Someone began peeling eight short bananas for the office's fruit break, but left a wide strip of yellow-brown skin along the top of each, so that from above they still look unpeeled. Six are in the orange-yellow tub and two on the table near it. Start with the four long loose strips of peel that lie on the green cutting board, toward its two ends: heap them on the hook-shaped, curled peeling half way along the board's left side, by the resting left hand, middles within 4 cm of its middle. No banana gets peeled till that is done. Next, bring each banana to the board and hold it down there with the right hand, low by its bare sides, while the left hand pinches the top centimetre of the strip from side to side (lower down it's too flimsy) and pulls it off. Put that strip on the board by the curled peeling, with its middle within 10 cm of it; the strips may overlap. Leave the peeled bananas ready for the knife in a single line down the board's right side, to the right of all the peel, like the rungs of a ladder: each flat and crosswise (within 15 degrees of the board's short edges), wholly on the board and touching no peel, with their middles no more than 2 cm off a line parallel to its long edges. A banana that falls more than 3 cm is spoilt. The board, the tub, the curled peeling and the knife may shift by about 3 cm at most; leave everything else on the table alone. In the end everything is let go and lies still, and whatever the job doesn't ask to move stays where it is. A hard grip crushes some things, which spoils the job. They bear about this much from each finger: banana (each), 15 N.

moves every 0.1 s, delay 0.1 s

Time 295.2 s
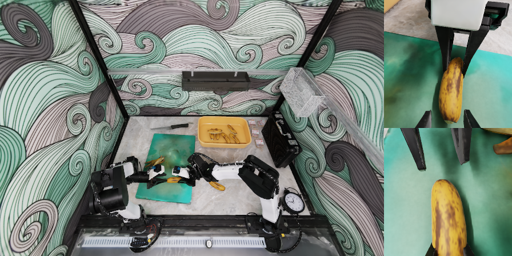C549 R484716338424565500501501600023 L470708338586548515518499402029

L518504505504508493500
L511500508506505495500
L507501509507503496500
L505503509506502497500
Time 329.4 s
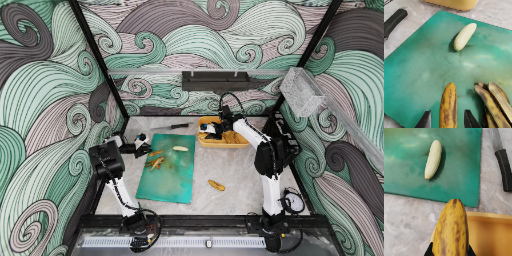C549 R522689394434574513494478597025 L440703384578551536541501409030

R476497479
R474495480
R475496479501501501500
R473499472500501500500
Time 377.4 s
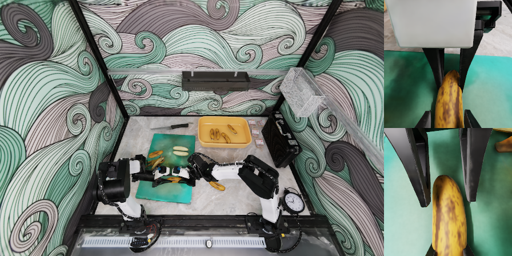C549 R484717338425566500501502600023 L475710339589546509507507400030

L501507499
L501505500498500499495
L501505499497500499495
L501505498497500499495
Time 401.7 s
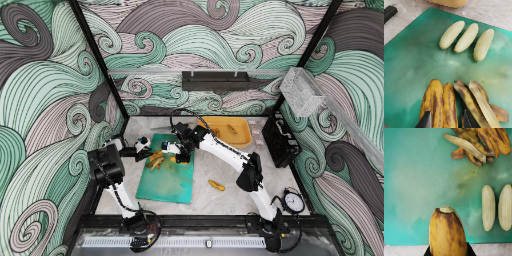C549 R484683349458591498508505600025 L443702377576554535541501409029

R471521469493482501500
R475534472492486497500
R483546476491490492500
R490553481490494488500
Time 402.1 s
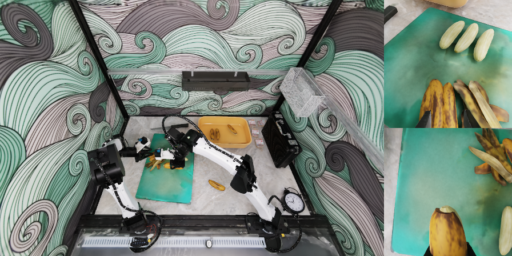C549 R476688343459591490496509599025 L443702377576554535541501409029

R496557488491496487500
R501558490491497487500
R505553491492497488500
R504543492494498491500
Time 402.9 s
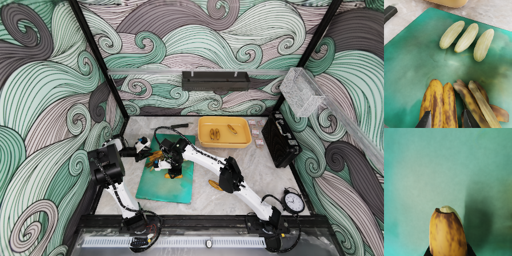C549 R477710340474595480497520598025 L443702377576554535541501409029

R501525494498497498500
R500519495
R498510496
R498509496
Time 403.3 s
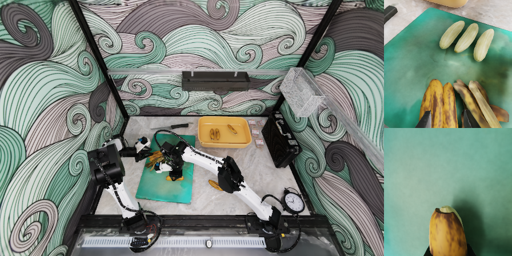C549 R477714340475595479497520598025 L443702377576554535541501409029

R500509495
R500509494
R501509494
R501509494
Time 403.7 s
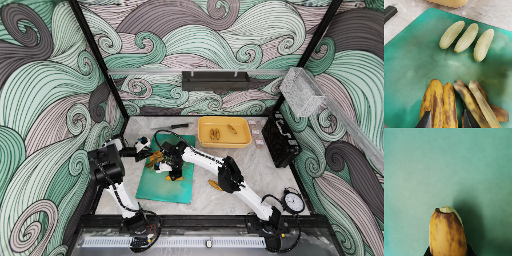C549 R477714340475595480496520598025 L443702377576554535541501409029

R501509495
R501507496499499499517 L503496495
R500506498499500500517 L506492491500502499500
R501497500499500500510 L513486480500504499500
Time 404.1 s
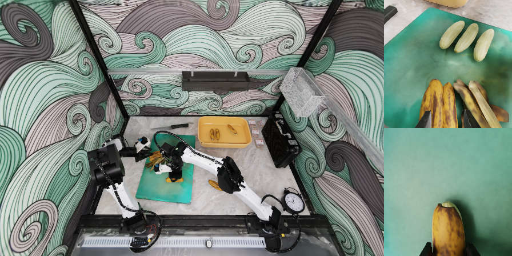C549 R477716339476595479494520598041 L443702376577554535541500409029

R500485503 L518479470501506498500
R499479504502502507500 L524478460502507498500
R499477505504504514500 L527480456502509498500
R502482504503504513500 L522486464502507498500
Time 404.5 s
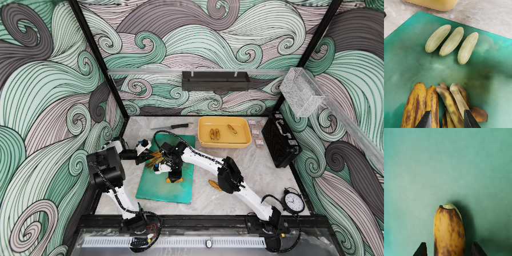C549 R479717337476594478494522597041 L448699367579553531537500407029

R494471509507505521500 L522492464501507497500
R490470513509507527500 L522495462502507497500
R494475511508507523500 L520495466501507497500
R493474513510507527500 L521495465502507498500
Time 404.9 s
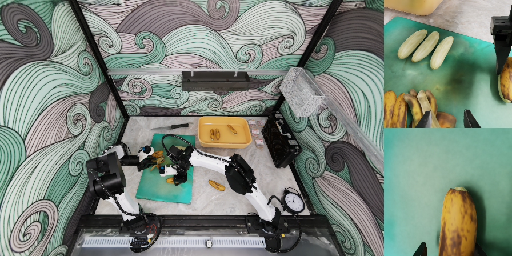C549 R483716335463591481494518598041 L454699357582552526531499405029

R490473515511507530500 L522496464503508498500
R493475512509506525500 L519497469502506498500
R491472515510507528500 L517498474502506498500
R490471516511508531500 L516501478502505498500
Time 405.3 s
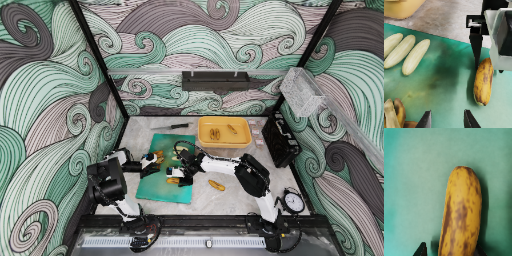C549 R485716336447584488496512599041 L458699349583551522526500403029

R496477512510507529500 L517505478502505498500
R492477514510507526500 L517507480503505498500
R487475516508505521500 L511503489504504499500
R487479515506504515500 L509503492504503499500
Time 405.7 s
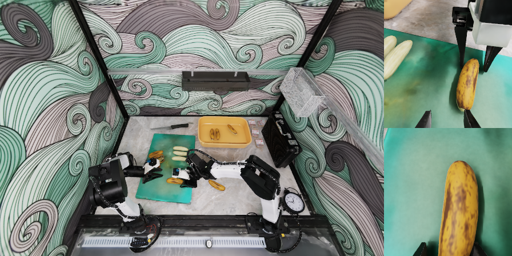C549 R487718335432573495499506600041 L463703343585549517521497402029

R489482514505503511500 L508503494504503499500
R491486512504503509500 L509504492503503499500
R494491510502503507500 L509504493503503499500
R496495509501503505500 L508503494503502499500
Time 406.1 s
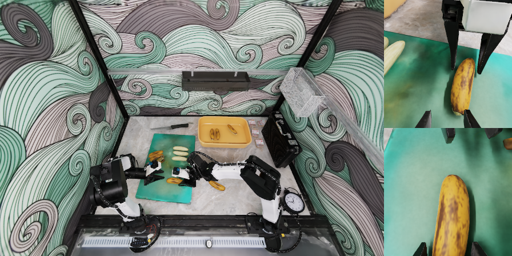C549 R485716336427569497499503600041 L465705341586549516519499402029

R497497508501503504500 L508504494502502499500
R498501508501503503500 L507504494
R499504507500503503500 L507504494
R499503507500503503500 L506502495
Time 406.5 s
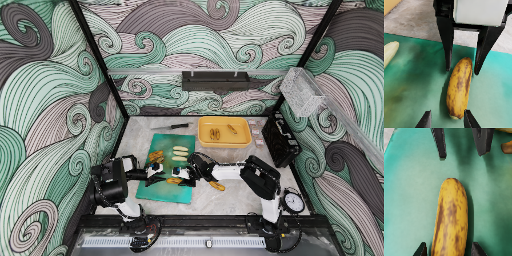C549 R485716337426568498499502600041 L466707340586548516517501401029

R498500507500503503500 L504500496
R498497508500503503500 L503498497
R497495508500503503500 L503497497
R498496508500503502500 L503497497
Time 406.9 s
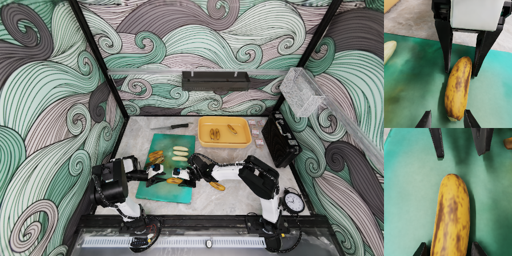C549 R485717336426567498499502600041 L467707340586548516517502401029

R498496508500503502500 L503497497
R498497507500502502500 L502497497
R498497505 L502498498
R498497503 L501498498
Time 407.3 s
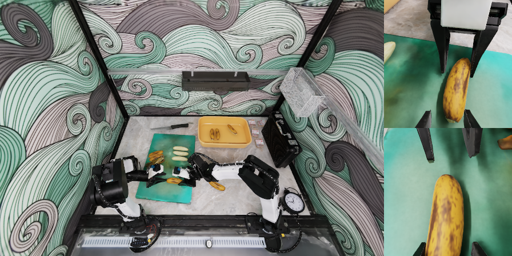C549 R485717338425567499501502600041 L467707339586548516517501402029

R498497501
R498497501
R498498500
R499498500
R499498501
R499498501
R499498501
hold
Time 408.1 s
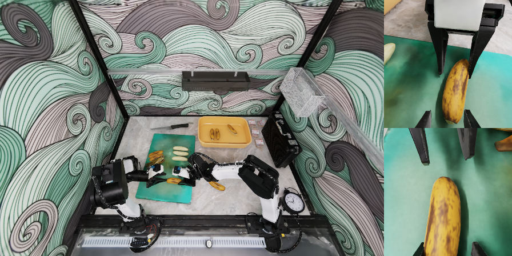C549 R485717338425566499501502600041 L467707339587548516517501401029

hold
hold
hold
R500500500501500500495
R500500500501500500495
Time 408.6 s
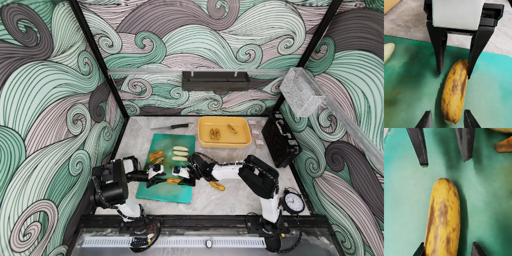C549 R484717338425566499501502600040 L467707339587547515517501401029

R500500500501500500495
R500500500500500500495
R500500500500501500495
R500500500500501500495
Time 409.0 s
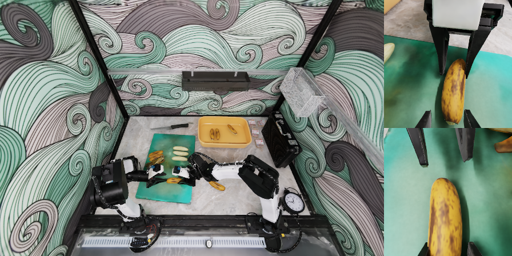C549 R484717338425566499501502600032 L467707339587547515517501401029

R500500500500500500495
R500500500501500500495
R500500500501500500495
R500500500500500500495
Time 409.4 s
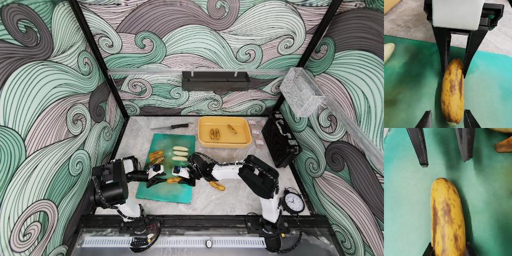C549 R484717338425566499501502600026 L467707339587547515517501401029

hold
hold
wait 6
R500501500 L507501499504502499500
R500503500 L514503498508503497500
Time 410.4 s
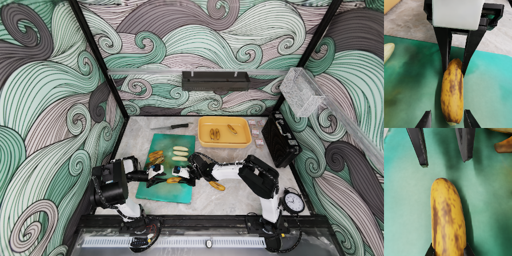C549 R484717338425566499501502600023 L468707339587547515517501401029

R500503500 L519504498511504496500
R500502500 L519503502513504496500
R501502500 L515501506513503496500
R500502500 L509499509511501497500
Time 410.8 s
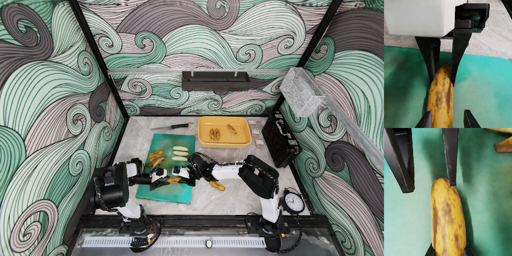C549 R484717338425566499501502600023 L474709336589544514512508401029

R500503500 L506501509508500497500
R501502500 L505503509506499498500
R501502500 L505505507504500499500
R501502499 L504507506503500499500
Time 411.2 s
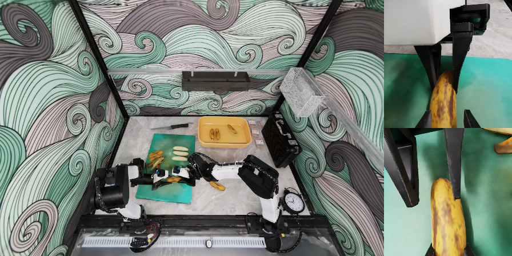C549 R484717339424565500501502600023 L475709337589542516512513401029

R501502499 L503508507
R501502499 L503509505
R501502499 L503507504
R502502499 L502504503
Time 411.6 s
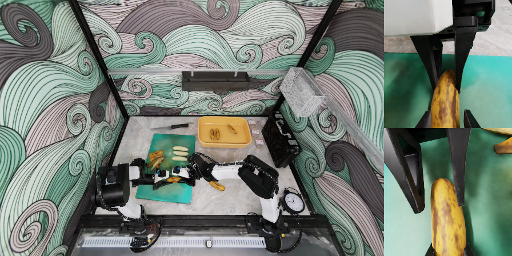C549 R484717339424565500501502600023 L476711338589542517512514402029

R501502499 L502503503501500499495
R501502499 L502503502500500499495
R501502499 L502503501500500499495
R501502499 L502502501500500499495
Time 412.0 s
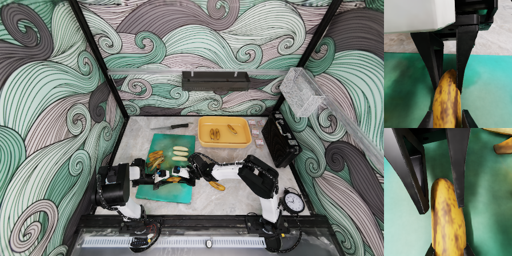C549 R484717339424565500501502600023 L476711338589542517512515402025

R501502499 L501502501500500499495
R501502499 L501501501500500499495
R501502499 L500500501500500499495
R502502499 L500500501500500500495
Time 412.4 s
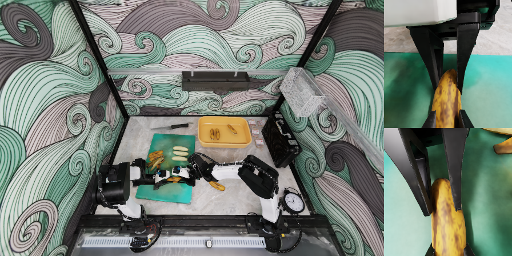C549 R484717339424565500501502600023 L476712338590541517512514402018

R501502499 L500499500500500500495
R501502499 L500500500500500500495
R501502499 L500500500500500500495
R501502499 L500500500500500500495
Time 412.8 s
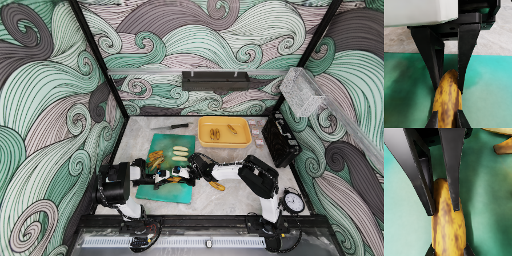C549 R484717339424565500501502600023 L476712338590541517512515402016

R501502500 L500500500500500500508
R502502500
R501502500
R501502499
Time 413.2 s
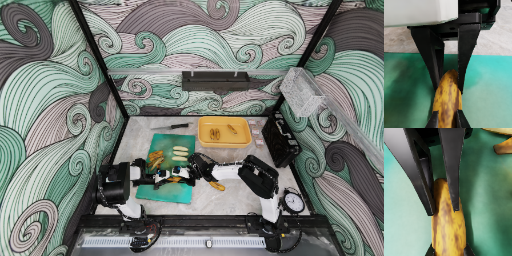C549 R484717339424565500501502600023 L476712338590541517512515402015

R501501499
hold
R501501499
R501502499
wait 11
L500497499
R501502500 L500493499
R501502500 L499490498
R501502500 L499487498
R501502499 L495484497
R501502499 L490482497500498501500
R501502500 L480482495500493503500
